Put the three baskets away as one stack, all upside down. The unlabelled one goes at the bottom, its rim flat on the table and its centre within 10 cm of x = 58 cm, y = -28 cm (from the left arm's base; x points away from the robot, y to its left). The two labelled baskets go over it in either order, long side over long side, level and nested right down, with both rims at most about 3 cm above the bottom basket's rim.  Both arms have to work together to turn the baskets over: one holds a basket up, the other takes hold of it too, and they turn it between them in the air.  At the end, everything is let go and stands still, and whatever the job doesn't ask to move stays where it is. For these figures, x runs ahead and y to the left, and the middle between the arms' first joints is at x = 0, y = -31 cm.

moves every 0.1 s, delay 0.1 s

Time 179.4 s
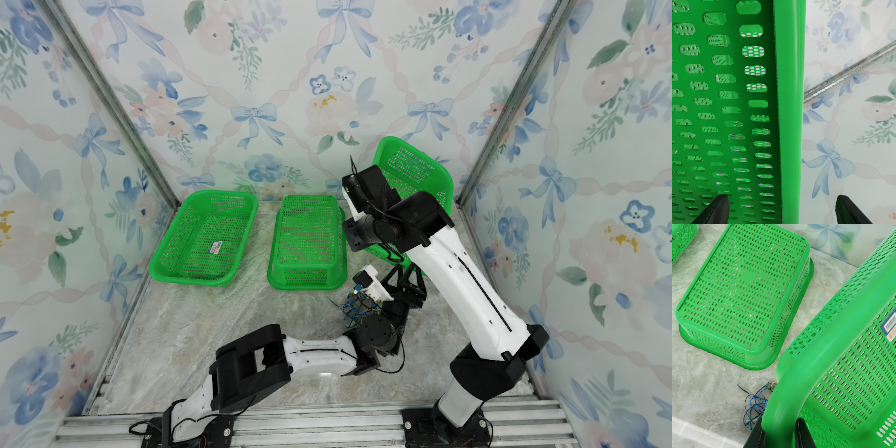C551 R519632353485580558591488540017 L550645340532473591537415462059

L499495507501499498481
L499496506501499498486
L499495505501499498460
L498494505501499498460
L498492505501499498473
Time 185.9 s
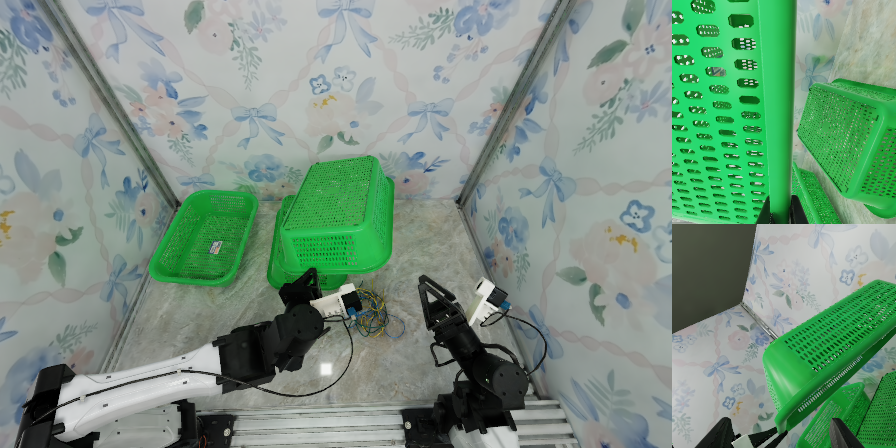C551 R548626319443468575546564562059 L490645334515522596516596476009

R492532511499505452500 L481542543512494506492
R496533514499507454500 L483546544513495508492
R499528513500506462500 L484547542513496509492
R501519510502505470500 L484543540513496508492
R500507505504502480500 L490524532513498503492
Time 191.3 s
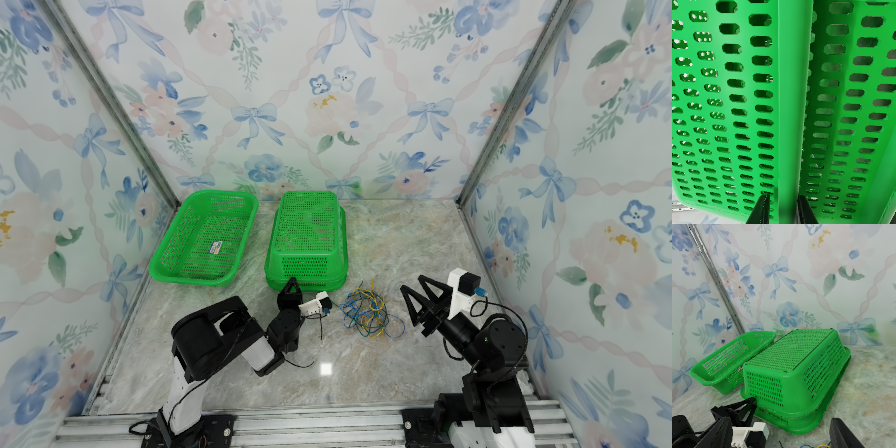C551 R547637324442499582578530555059 L476695354501515599500599485017

L499505499498500503500
L499509499495500503500
L499513499492500502500
L499515499489500502500
L500512500489500500500
L501508501489500499500
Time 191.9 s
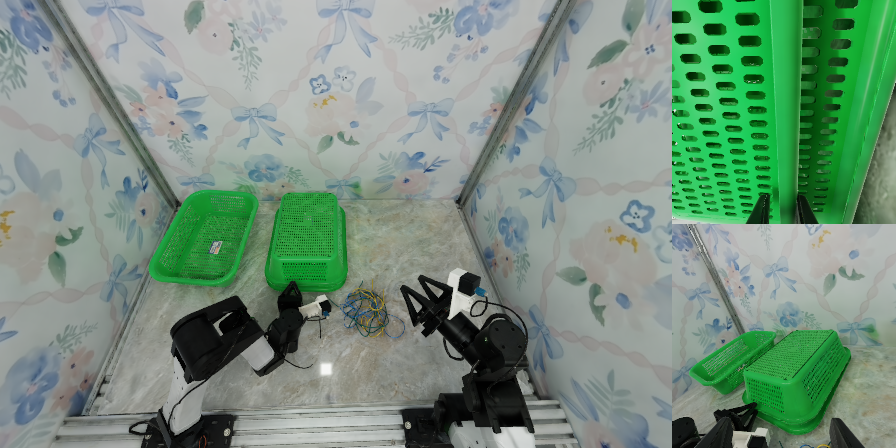C551 R547637324442499582578530555059 L475701353500525597496597475017

L502506501490500498500
L503504493492500499500
L503502484495501499500
L499490471496500498500
L494481461496499498500
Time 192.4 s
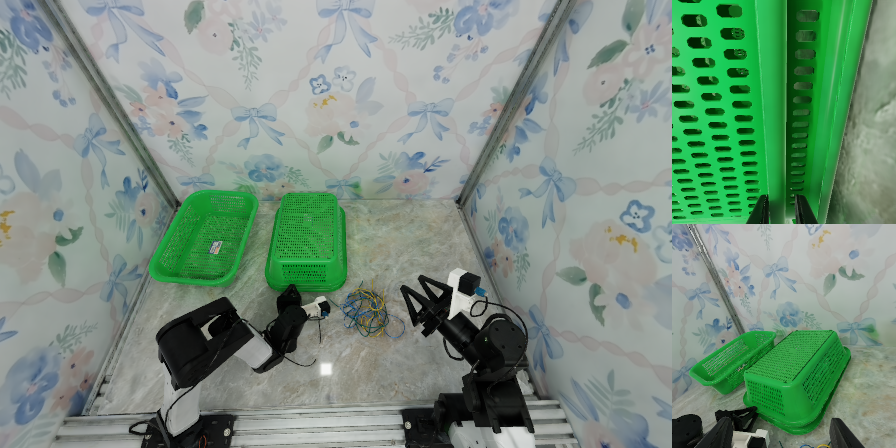C551 R547637324442499582578530555059 L475703350500533594498594467017

L485461473494495496500
L477448490491492494500
L466449503486490494500
L461455507482490495500
L455474506475490495540
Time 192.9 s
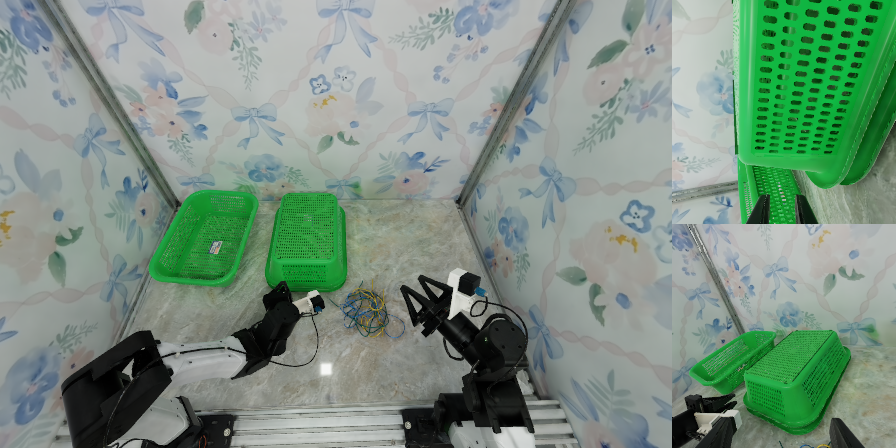C551 R547637324442499582578530555059 L468679347498537593516592464017

L451490502470491494540
L447505499467491491525
L446512496467491488500
L448516494467492485500
L452515494468492483500
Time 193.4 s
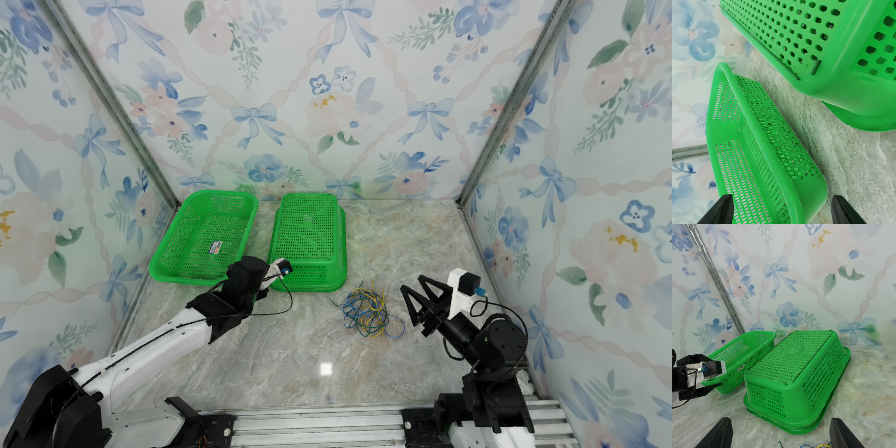C551 R547637324442499582578530555059 L442675353489567574541570442059

L459513495471493482500
L464514496472494482500
L477515493476497485500
L486512491480499488500
L499506489487502492500
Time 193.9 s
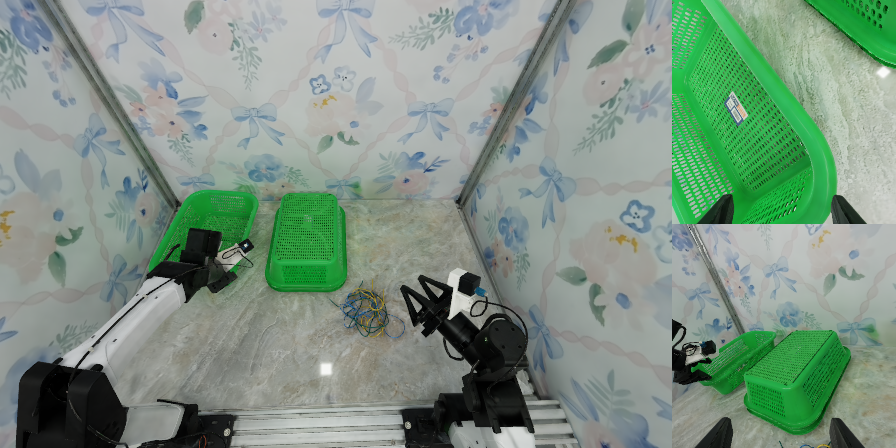C551 R547637324442499582578530555059 L426679355495584553561545435059

L505502490492503494500
L505500492495503497500
L504498494496502498500
L503497495497502499500
L502497496
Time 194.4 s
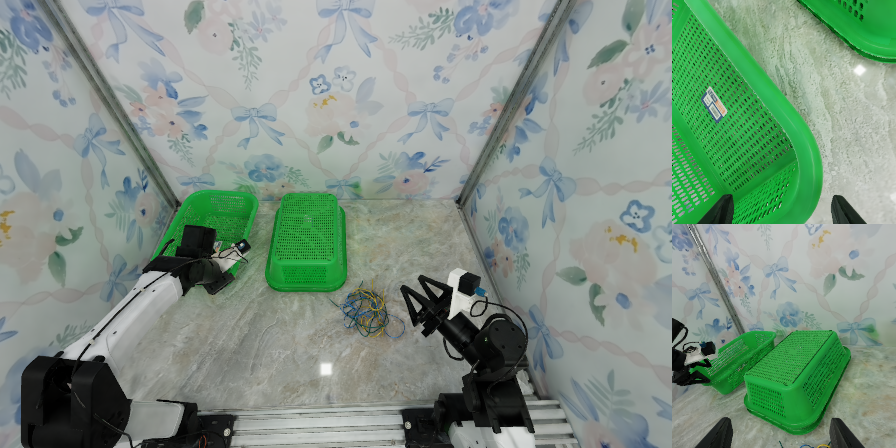C551 R547637324442499582578530555059 L427680353499587550561540432059

L502497498
L501498498
hold
hold
hold
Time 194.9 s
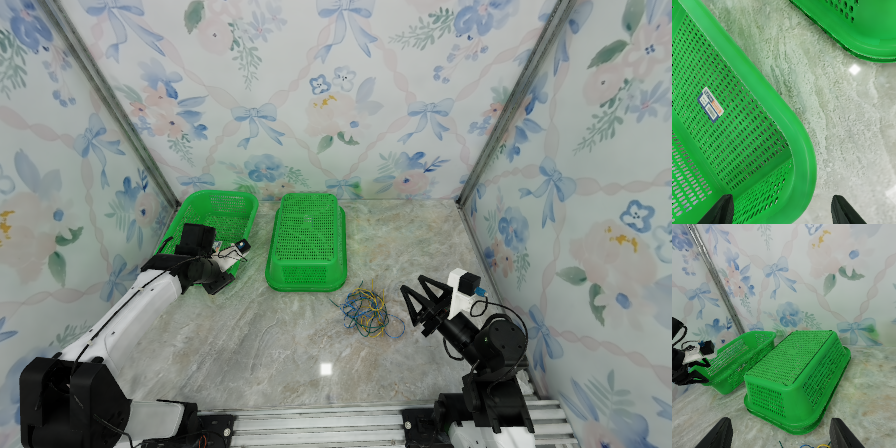C551 R547637324442499582578530555059 L427679352500588548561538431059

hold
hold
hold
L500506502499500500500
L501511502497500500500
L502524504493500501500
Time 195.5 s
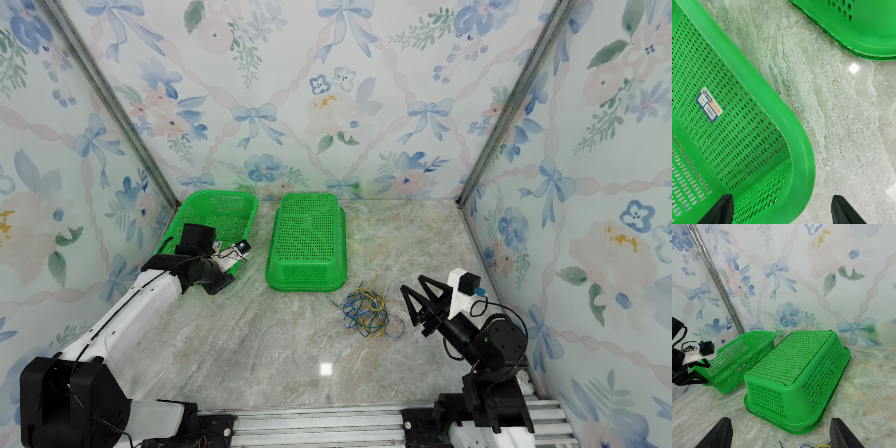C551 R547637324442499582578530555059 L427680352500588547561537430059

L503533505490500501500
L503531504491500501500
L503525503493500501500
R494500500499500501506 L503511503
R488500501499500502506 L503503503
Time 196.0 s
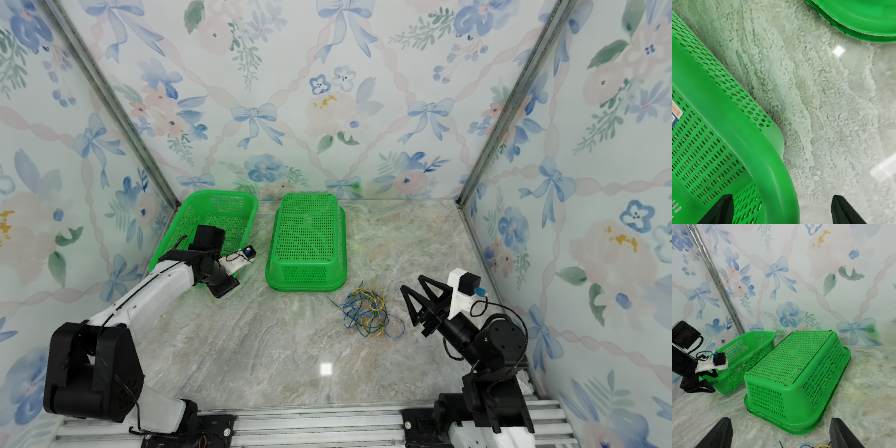C551 R546637324442499581577531555062 L427692352499594535560529426059

R474501502498501505500 L503500503501500500460
R466502505498504508500 L503500502501500500460
R456503510497507512500 L504492502503500500460
R454501517496513514500 L505484501505500500480
R451497522497517517500 L507463501510500499484
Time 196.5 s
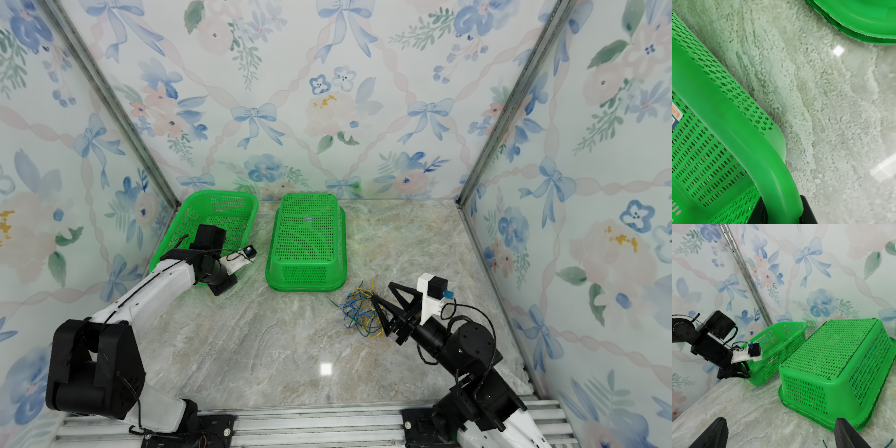C551 R524642320432501573567539563065 L427691353499593536560529426017

R450490522498519521500 L511442501516500498484
R450482521500519525500 L518419502522499496484
R449475518501517528500 L522405506526497495490
R445466517502515531500 L530404506524493492490
R441456514503513534500 L533411503520489491490
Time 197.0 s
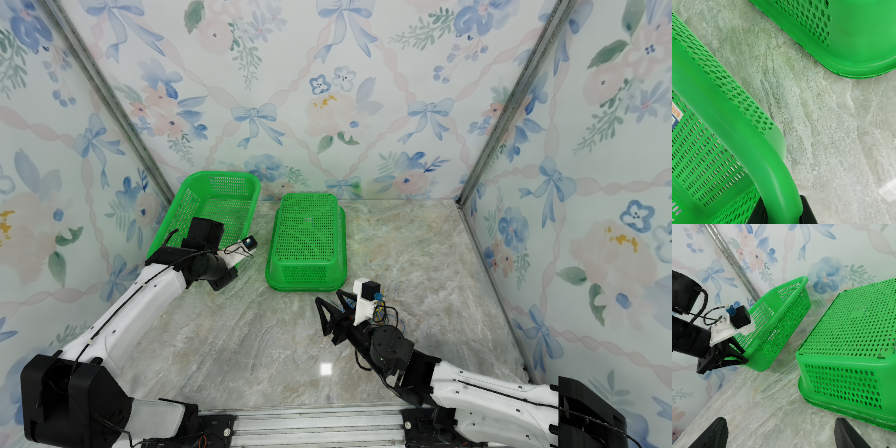C551 R496653324440504580570551550065 L436668353505585552561538431017

R436459512502511534500 L539424499513485488490
R435469510500509532500 L541432495508482485490
R434477509498508530500 L544442494502479483490
R432484508497507528500 L546454495498478482490
R435489507496506525500 L544466494494477482490
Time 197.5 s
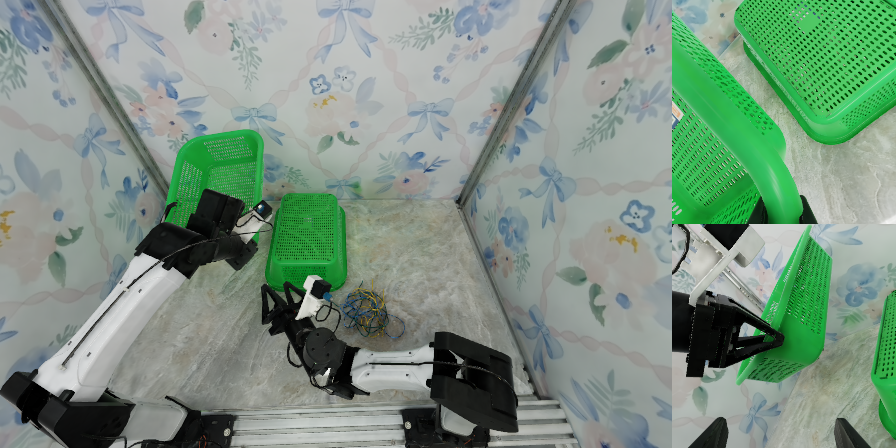C551 R463645327449486585551574543065 L461639353515579560578527444017

R437494506495505522500 L541473492493478483490
R453497504496504516500 L527479494494480487490
R465500503497503512500 L516484495496483491490
R482503501498503507500 L502490498499487496490
R491503500498502503500 L496494500501491499490
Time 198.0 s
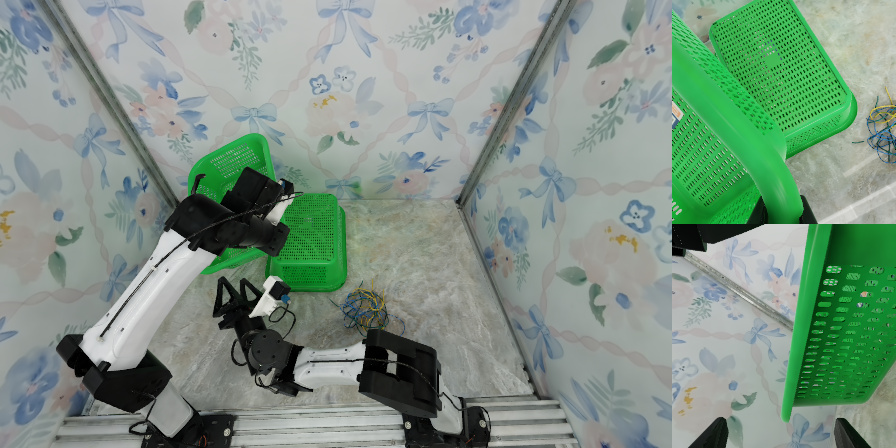C551 R447644329455481587539584538065 L473633351520581555589509455017

R495504499 L493496502503494501490
R495503499 L494494504504496502490
R495503498 L495493505505496502490
R494503498 L495493505505497502490
R495504498 L496493506505497502490
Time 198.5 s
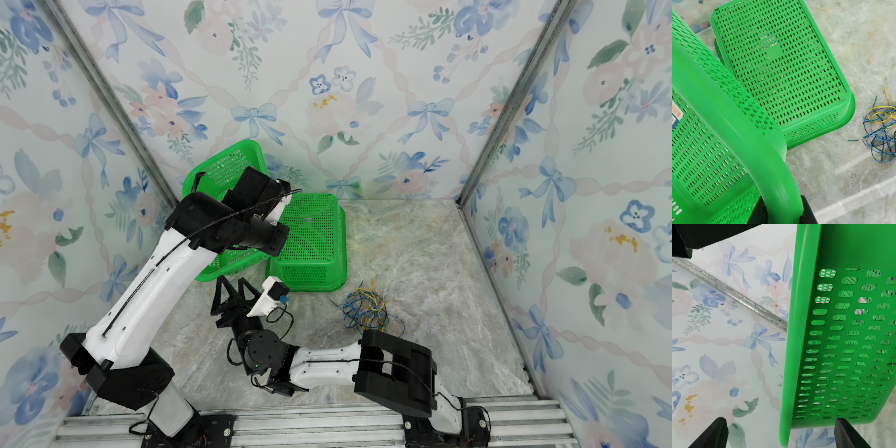C551 R447643328457480588537585537065 L472634350517582555591509459017

R495506499 L498493505505498501490
R497507500 L500494503504499500490
R498505501 L501495502503500500490
L501496501
L500497500
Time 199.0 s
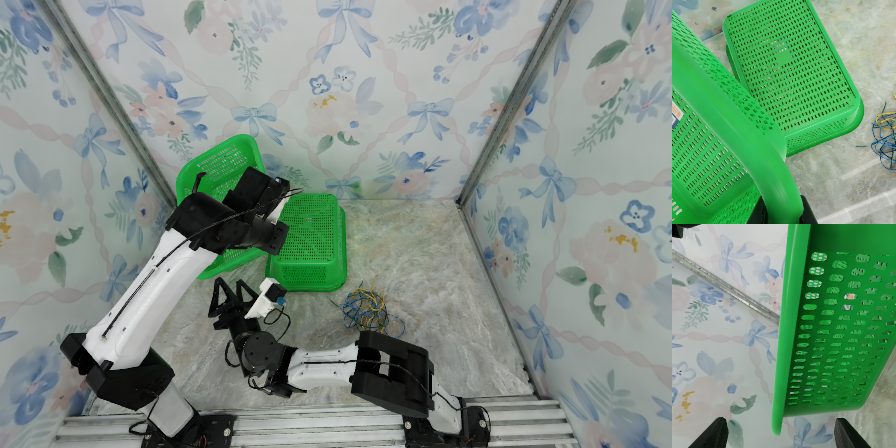C551 R446645328456482588539584537065 L472633351515580558591511461017

L500498500
L500498500
hold
hold
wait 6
R498499507501501502500
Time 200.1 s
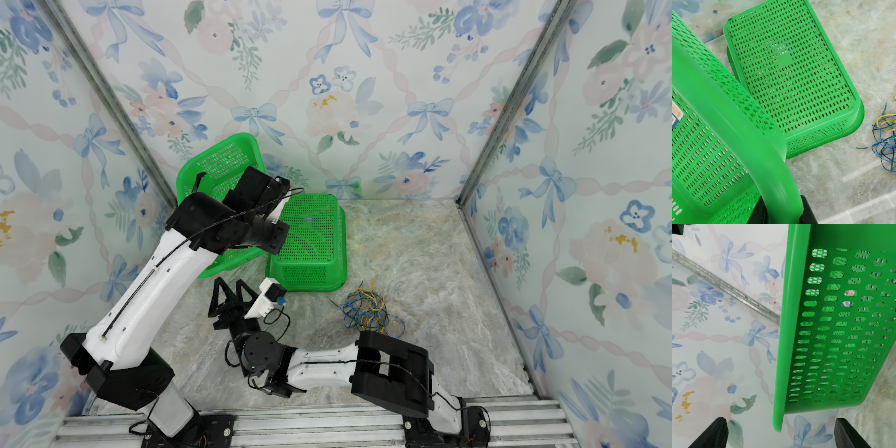C551 R446645328456482588539584537065 L472632351515580558591512461017

R495499514501502502500
R493498522501504504500
R493497526501505505500
R494496526502505505500
R496496523502504504500
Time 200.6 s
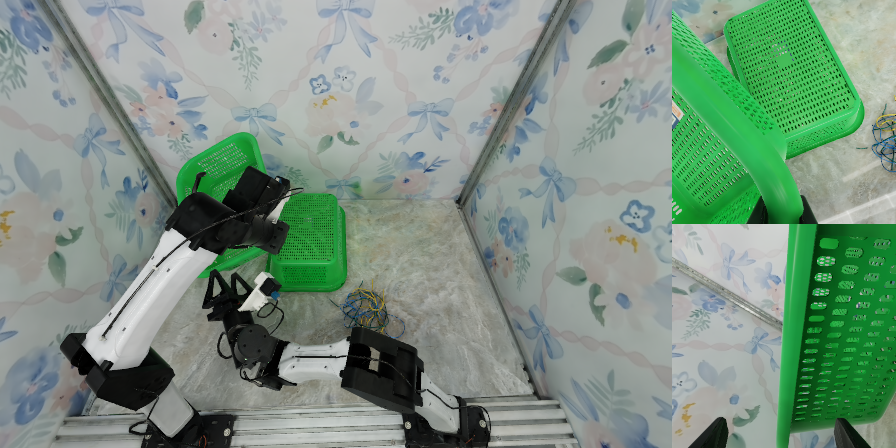C551 R442643335461478590535586537065 L472632351515580558591512461017

R498498516501503503500
R499499510
R500500507501501501491
R501501506500501500491
R501503506500501500481
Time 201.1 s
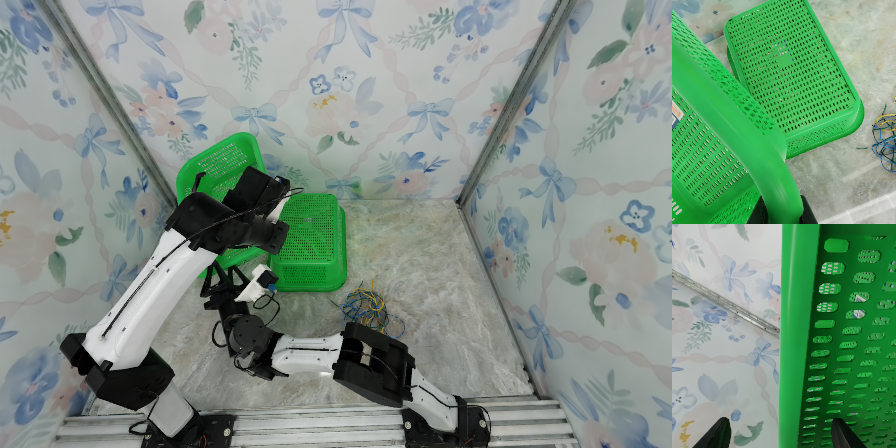C551 R441642338463476590533587537053 L472632351515580558591512461017

R501503506500501500486
R501503505500501500460
R501502505500501500460
R502501505500501500474
R501500504501500500492 L500503498
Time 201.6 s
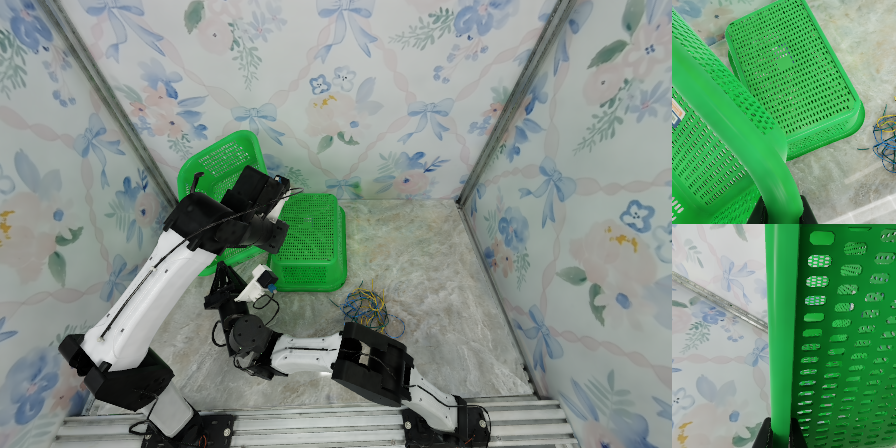C551 R441642338464476590533587536009 L472631352515579559591513460017

R501500503501500499492 L500503498
R501500503501500499492 L500504498
R501501500 L500504498
R502501497500499498492 L499504498
R502501497 L499504497
R502501497 L499504497
R502501497 L500504497
R502501497 L499504498
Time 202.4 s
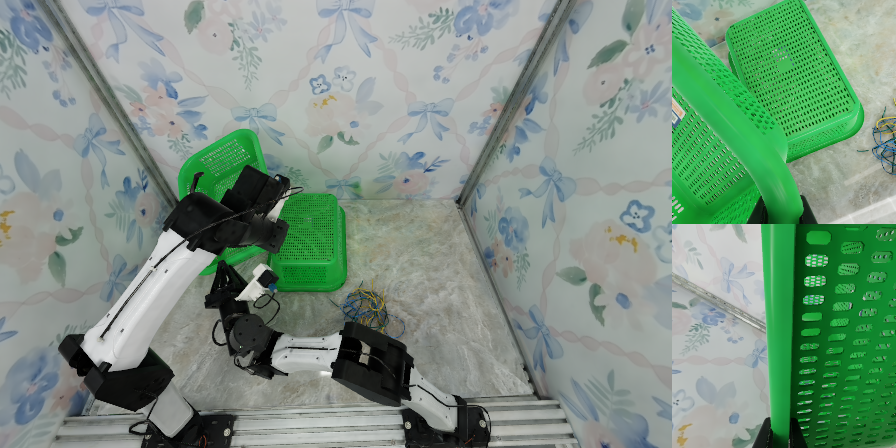C551 R441643338464476590533587536009 L472631352515579560591512460017

R501500497 L499504498
R501499498 L500503498
R501497498 L500503499
R501497499 L500502499
R501496499 L500502499
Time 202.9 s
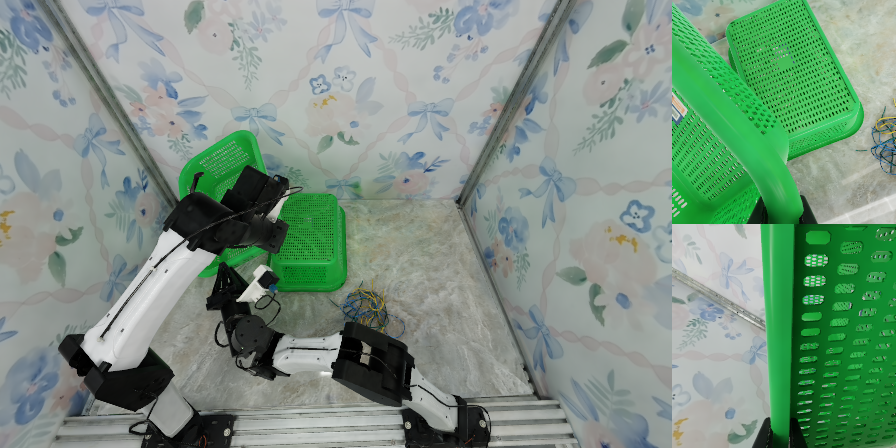C551 R441644338463477590535586537009 L472631351515579559592511461016

R500496499 L500502499
R500496499 L500502499
R501496500
R501496500
R501496500
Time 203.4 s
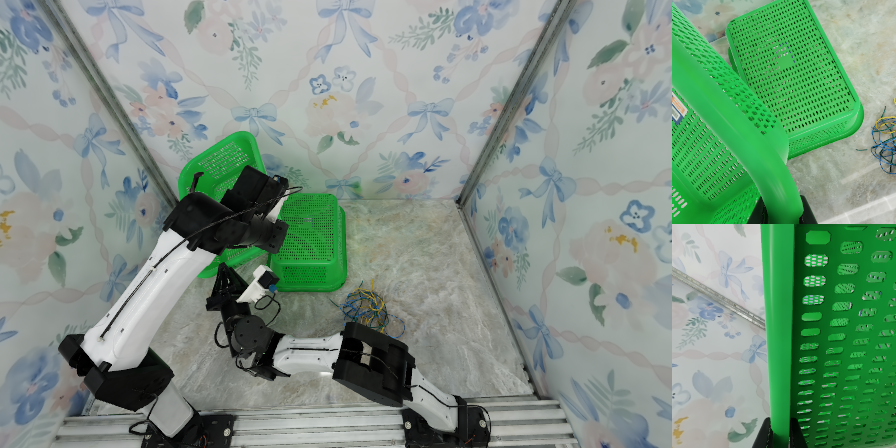C551 R441644338463477590535586536009 L471631351515579559592511462016

R503495499501501498492 L502496497501502497490
R506494497502502494492 L503491495501502493490
R512492494504503484492 L505478489504504484490
R518488491507505476492 L506465483506505475490
R522485489509505469492 L506456478508506468490
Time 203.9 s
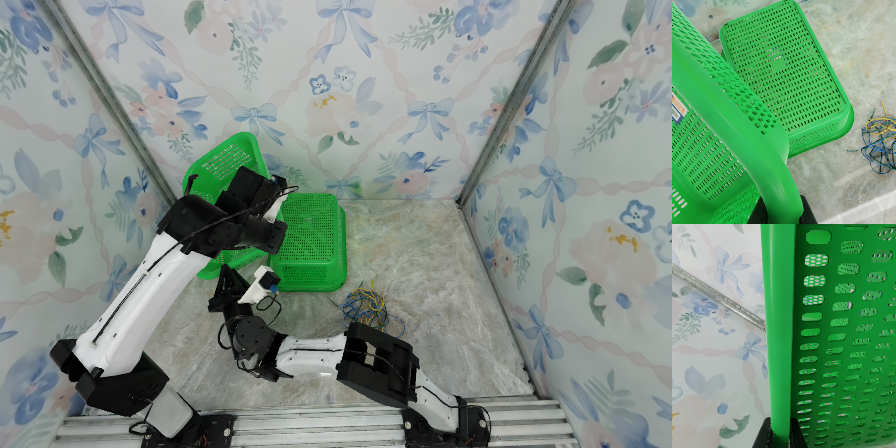C551 R444644336461481590546581537009 L473628349525576560592501460016

R525482488510506465492 L505450476508507464490
R528481490511506463492 L504451477509508462490
R530481491511507463492 L504453478509508461490
R531481492511507463492 L502457479509508461490
R532479492511507463492 L501458479509509461490
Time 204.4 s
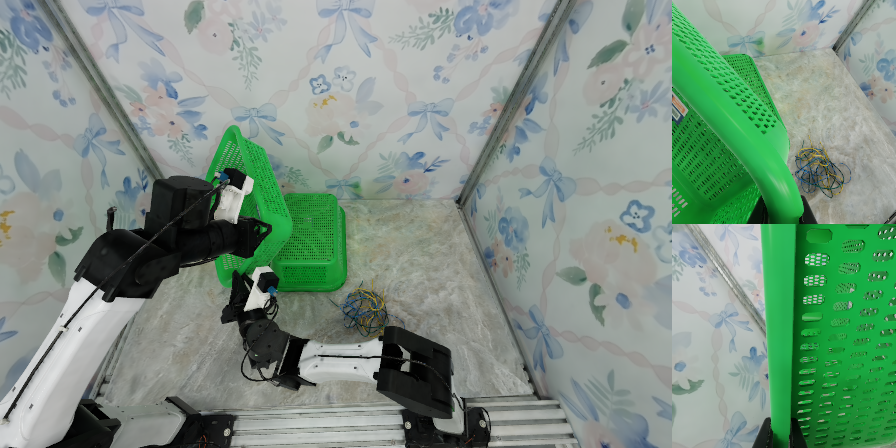C551 R452641330457490589578546543009 L471612339557548567582464455016

R533477491511507462492 L501460479510509460490
R533475491512506462492 L500462478510509460490
R534474490512506462492 L499465478510509460490
R534471489512505462492 L499466479510509460490
R534470489512505462492 L498469479510509459490
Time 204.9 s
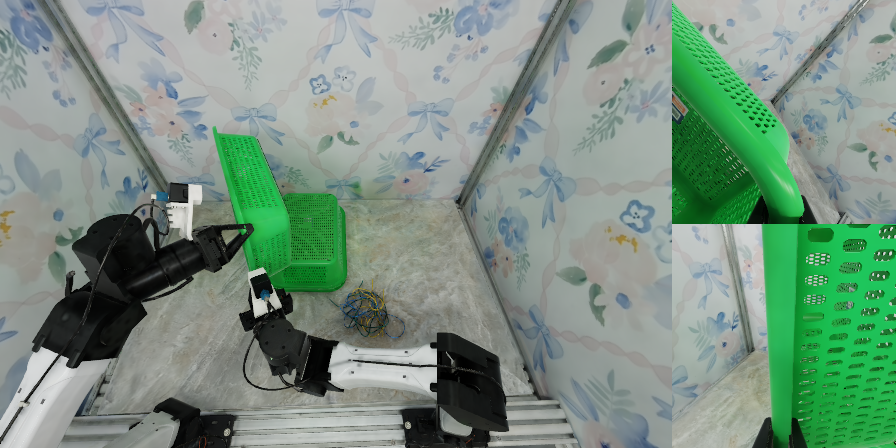C551 R464636326456501590590497544009 L466601331571506570556436448016

R532469488512504461492 L497471479511508459490
R531468488513504462492 L495476479511507459490
R529466486513502462492 L493477478511507459490
R527464485512501461492 L492479477512505459490
R525461485512500461492 L490478475513503457490
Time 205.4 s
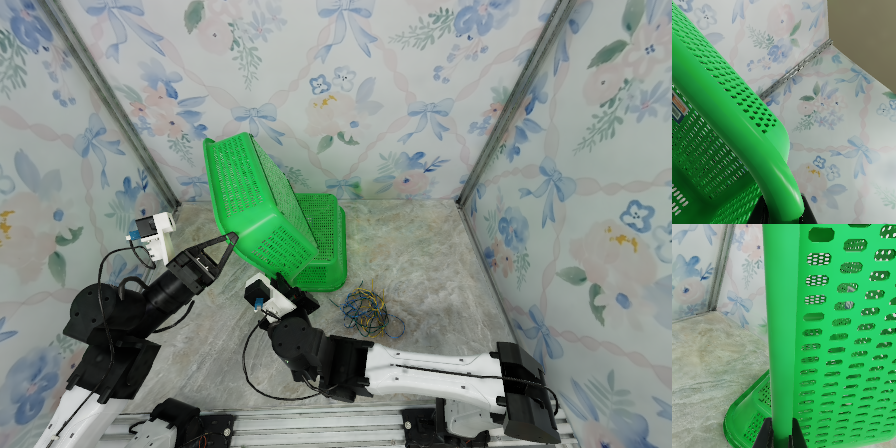C551 R477630322461511591577450539009 L463598323565463567520424439016

R521462484511498462492 L491483475513502459490
R517463485510497464492 L490488476512501461490
R510469488509497472492 L491491481511500469490
R504474490507497479492 L493493484509500476490
R499481493505497488492 L496494489508500485540
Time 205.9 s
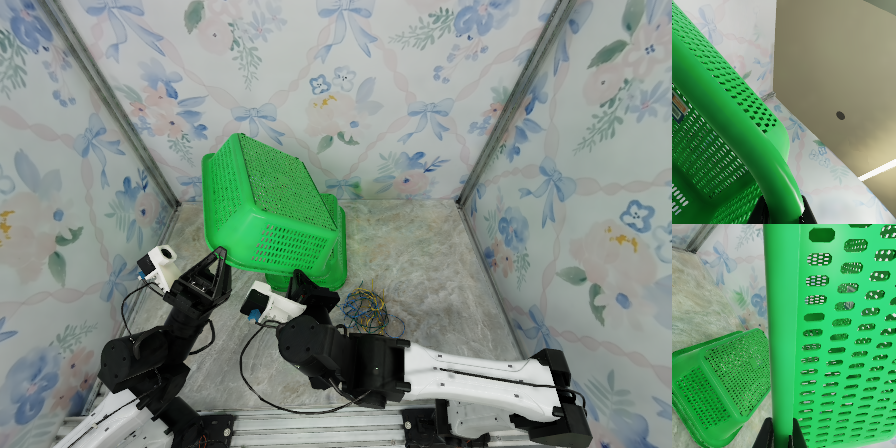C551 R487620319466517593548418532009 L461598316541433562488428431016

R494484493504497494492 L496493491507500491540
R492486494503498499492 L496493494506500495535
R493483497503500503492 L494495497504498496505
R494481498503501505492 L492504494503498497500
R493480499503501507492 L490512490503499498500
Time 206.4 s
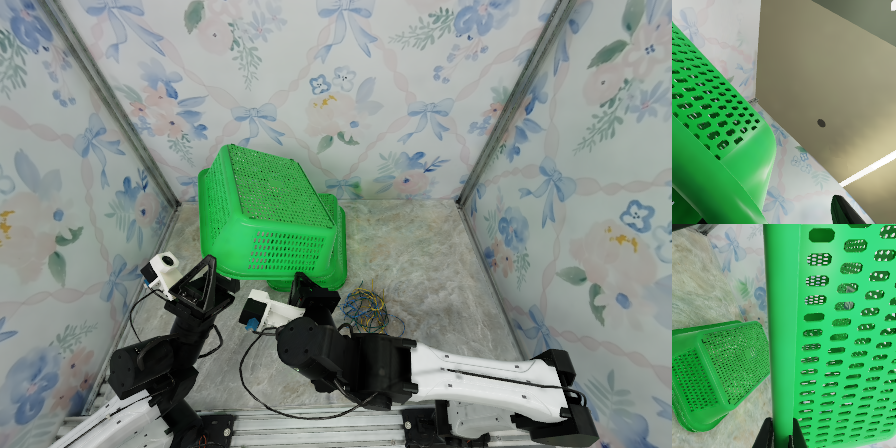C551 R487621317465520591537413533009 L461597314538429559483432429059

R493481499503501507492 L482528480503498499500
R493482499503501507492 L473536469505498500500
R494488503504502506492 L474540479504494512500
R495496508504504504492 L480540496503490526500
R498516521505507498492 L493539515499488538500
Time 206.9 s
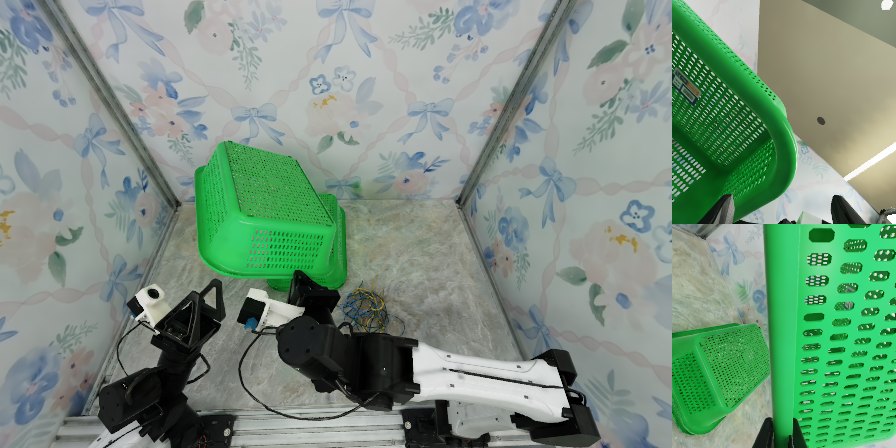C551 R486618317463518591538414533009 L449609304537427558494436423059

R501535531506510492492 L507548525493491545500
R504554542508513487492 L513551527489494547500
R504560546509514484492 L511545521492494547500
R504558547510514485492 L507536516496494547500
R505551546511513487492 L504533515498493547500
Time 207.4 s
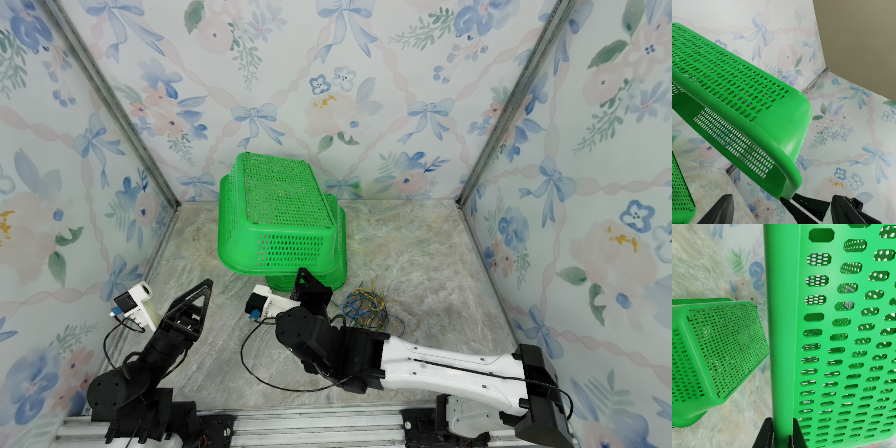C551 R487643333480518596519404522009 L446628315557465575547440436059

R507546546512514489492 L501533517499491546500
R508545546513514490492 L498535519498490544500
R509541544513513491492 L496530517499491536500
R510539540512513492492 L495523515500492528500
R510525530511510495492 L495512511501494518500
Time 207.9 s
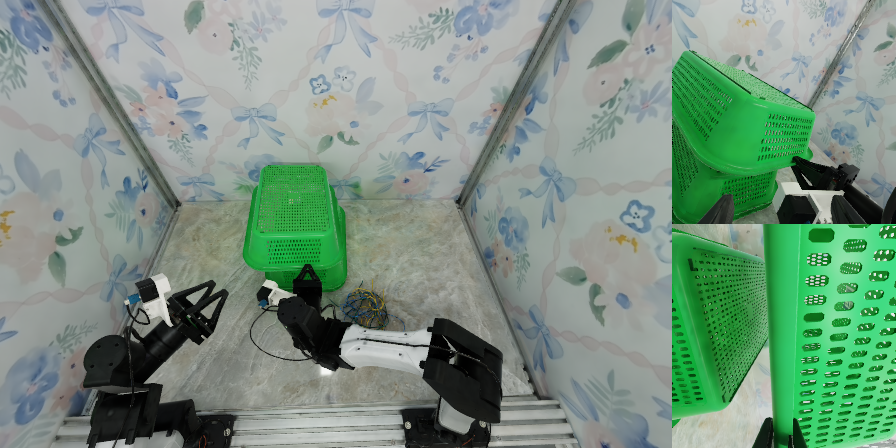C551 R488665349495512599500401512009 L446639320559494580573461443059

R509513522510508499492 L495502508503495511500
R507500511508506503492 L495493506504496507500
R506494505506504505492 L496489505505497504500
R506495503505503505492 L497486504505498503500
R505497502504503504492 L497486504505498502500
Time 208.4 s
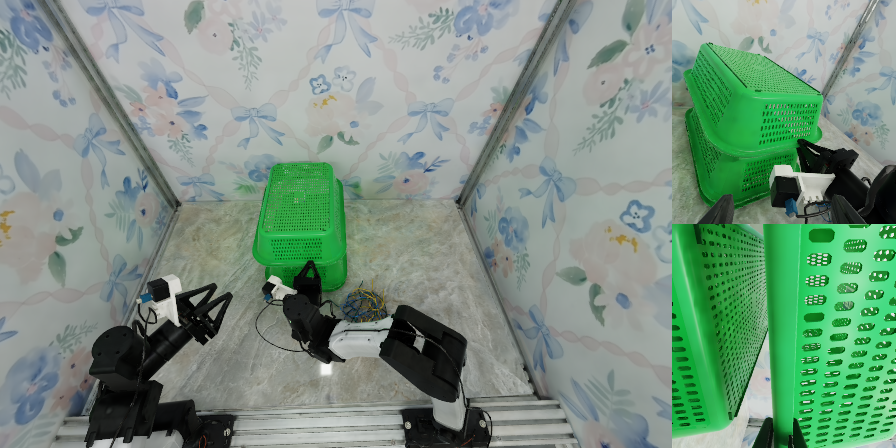C551 R489669354500506600497400506009 L446642320558500582577467446059

R505499502503503503492 L498487504505498501500
R505502502502502503492 L498491503504498501500
R504503502 L499494502
R503503501 L500496501
R502503500 L500497500
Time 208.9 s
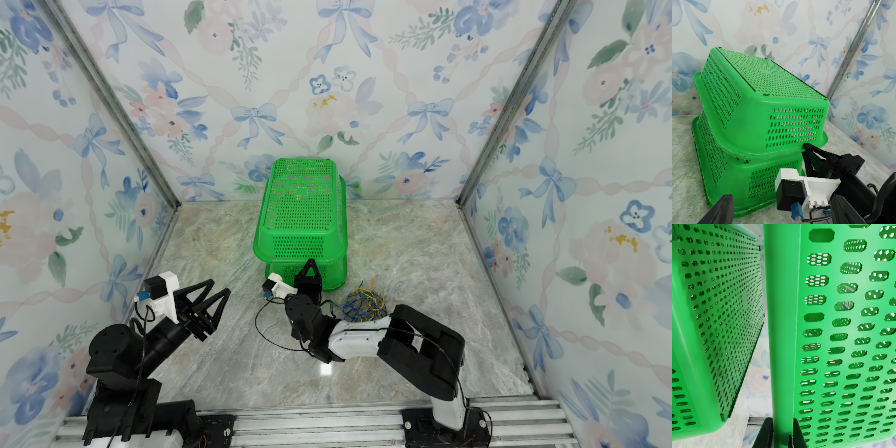C551 R490668355502503600500400503009 L445639322556498583579470446059

R501503499
R500503500
R500502500
hold
hold
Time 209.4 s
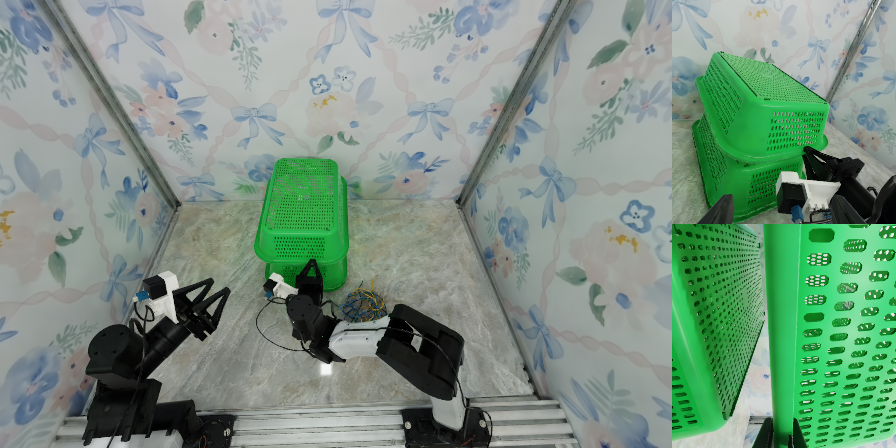C551 R491669355502503600500400503009 L445639321556498583579471446059

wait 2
R500507500
R500513500
R500529500498500499492
R500541500
R500551500497500500492
R501554500497500502492
R500544500498500504492
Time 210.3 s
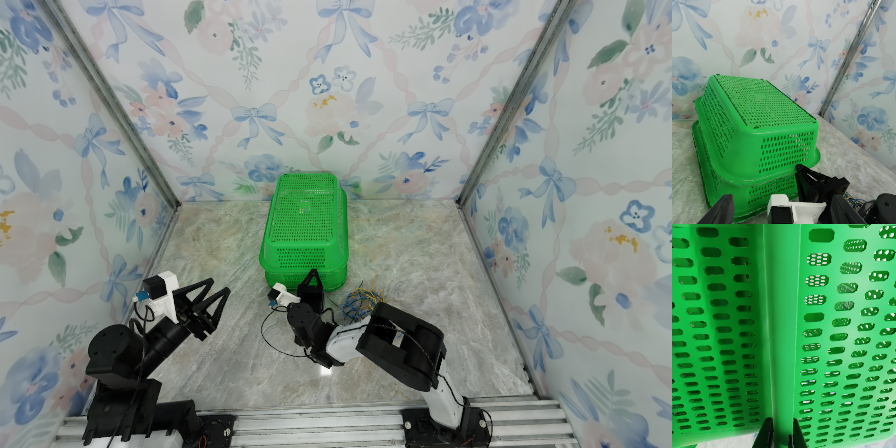C551 R492689355503508600494401508009 L445639321556498583579471446059

R499532500499500505492
R499520500500500506492
R499514501500500506492
R499509501500501504492
R499505501
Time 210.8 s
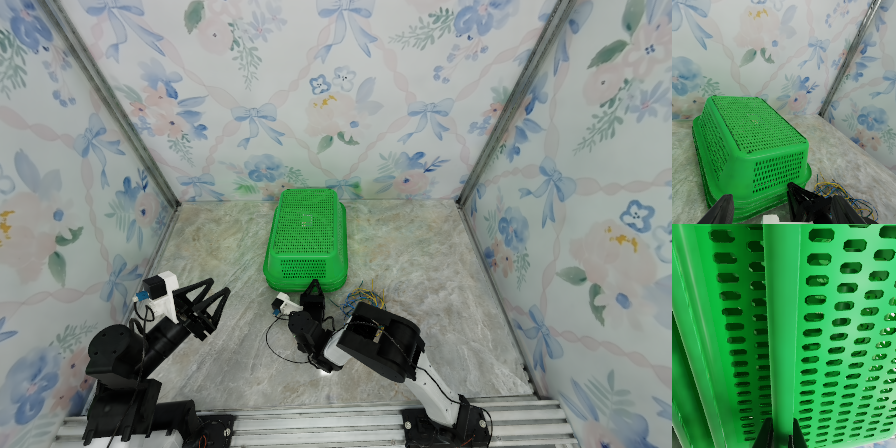C551 R492698355502510599498401510009 L445639321556498583579471446059

hold
hold
hold
R499501500501501500514
R499500500501501500508
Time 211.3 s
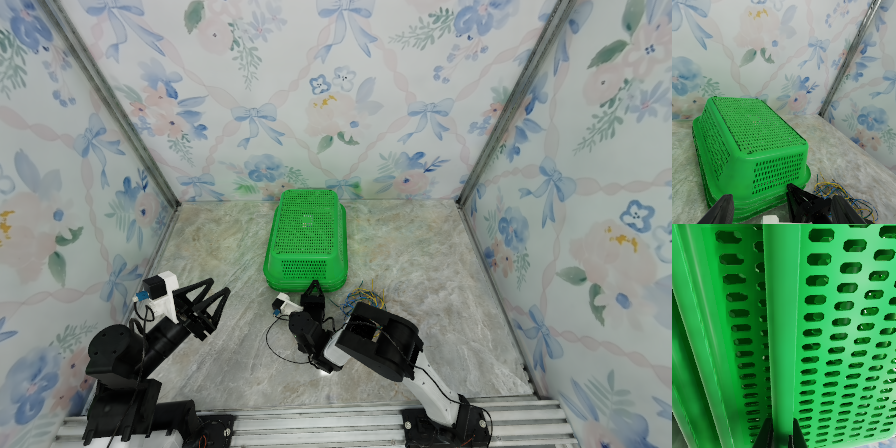C551 R492698355502510599499400510010 L445639321556498583579471446059

R499500500500501500506
hold
hold
hold
hold
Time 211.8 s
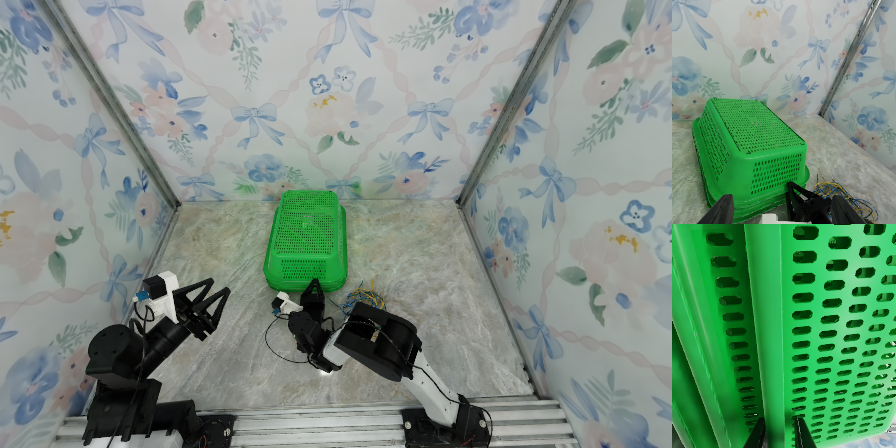C551 R492698355503509600500400509017 L445639321556498583579471446059

R501505500 L504502504497501502460
R501508500498499499500 L508503509495501505460
R500511500497499500500 L518507521489502511460
R500515499496499499500 L524512532484501517480
R499513491496499499500 L527519540480500523494
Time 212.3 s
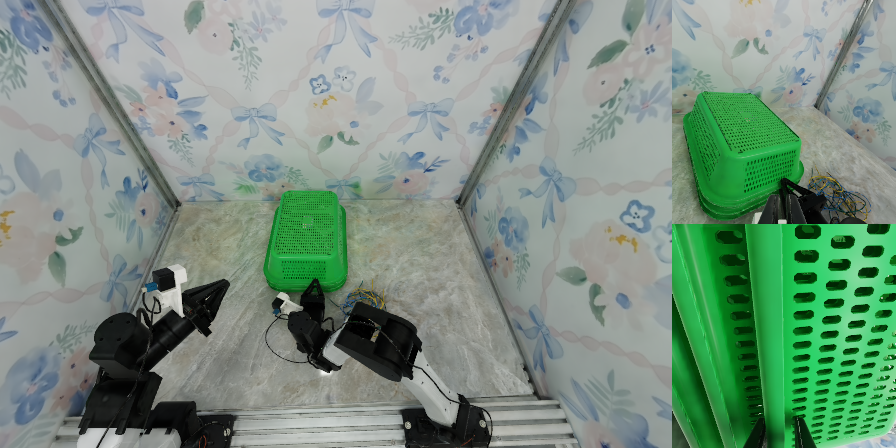C551 R492699355504511599501401511017 L454639327562512578577470443000

R499512483497499498500 L526525544479498526500
R500505467498499498500 L524528544479498528500
R500498450498499498500 L524529542479499529500
R502478448 L524531540478500529500
R503454457 L524530536478501529500
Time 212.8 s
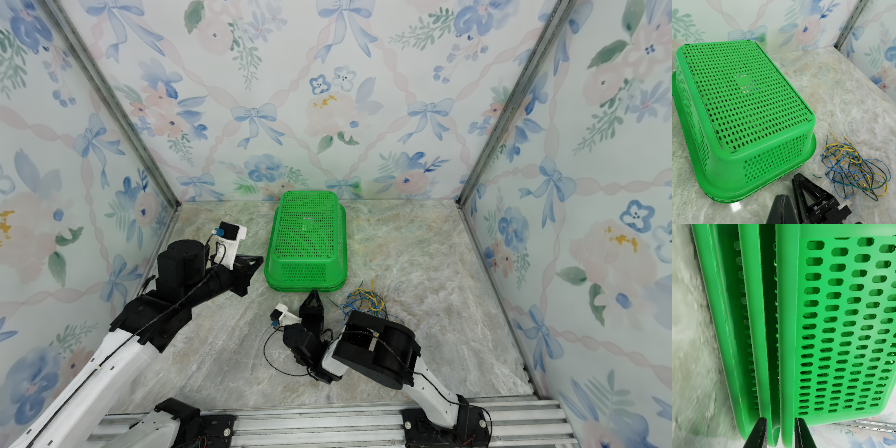C551 R490699341501513599498401513017 L468646347554552566583479448000

R506451474 L523533534478501529500
R510463482500503499500 L522538532477502529500
R511489489499502495540 L521543528476502529500
R508502492498501493540 L519545525475502529500
R506503495498500495524 L515545519476503527500
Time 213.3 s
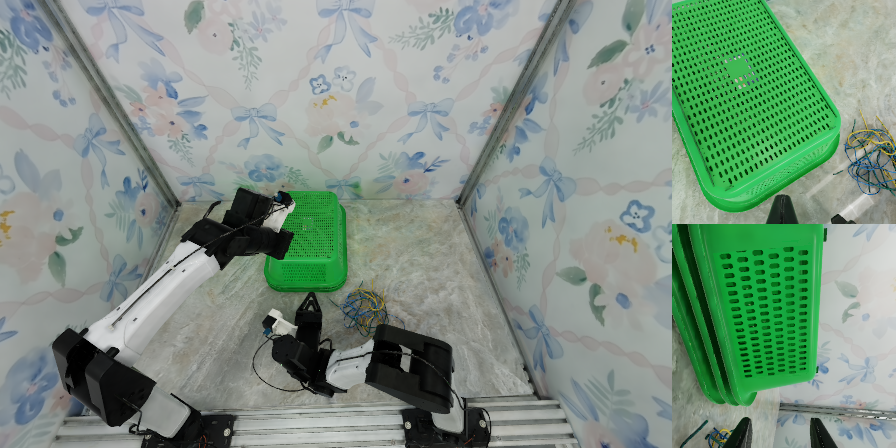C551 R491686336503512599502401512056 L480654363539578549585490449000

R505501495499500497500 L511545514477503525500
R504499496 L502540503481502521500
R503498496 L496534495484502517500
R503498496 L491526487487501513500
R503498497 L491517488491501509500
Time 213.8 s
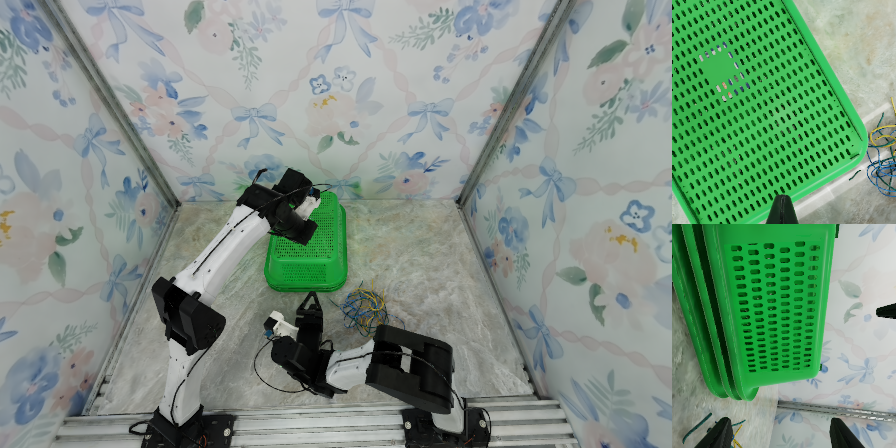C551 R491687336503513599500401513059 L486663370525591534586496448000

R502499498 L493515490494501507500
L495515493495501506500
L496514495496501505500
L497514495496501505500
L498513496496501504500
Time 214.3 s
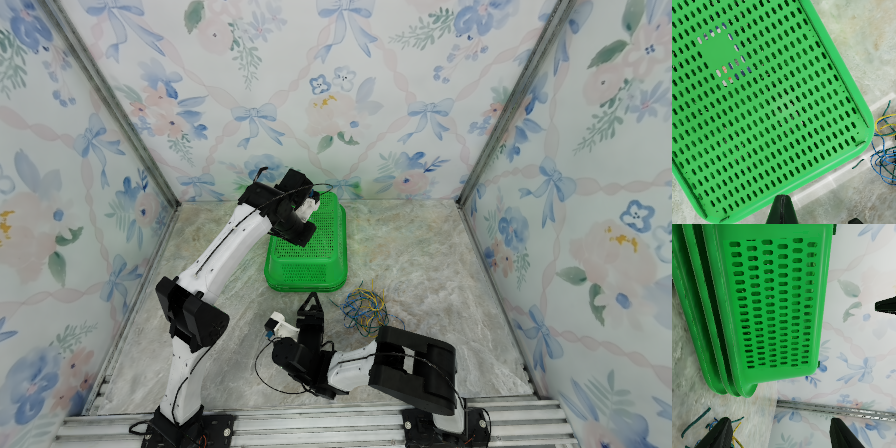C551 R492687335503513599499401513059 L484664368522593531586497448000

L498512498496501504500
L499510499497501503500
L499504500
L500496501
L501493501
